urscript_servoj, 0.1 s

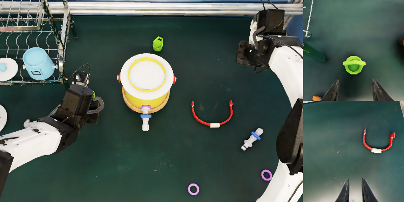R joints -3 116 94 -38 2 4, 503 -349 124, 50 -7 -86, -16 -99 -1, 21. L joints -27 99 43 8 -14 -16, 384 154 49, 70 -8 -71, -10 -99 1, 51. Camera -4 4 866, 43 -6 -90, -3 -100 5
servoj([-0.0610, 2.0216, 1.6360, -0.6618, 0.0348, 0.0768]) # right
rq_move(199) # right
servoj([-0.4797, 1.7258, 0.7584, 0.1470, -0.2510, -0.2817]) # left
rq_move(118) # left

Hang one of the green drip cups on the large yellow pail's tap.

servoj([-0.1234, 2.1066, 1.6635, -0.5831, 0.0256, 0.0474]) # right
rq_move(195) # right
rq_move(115) # left
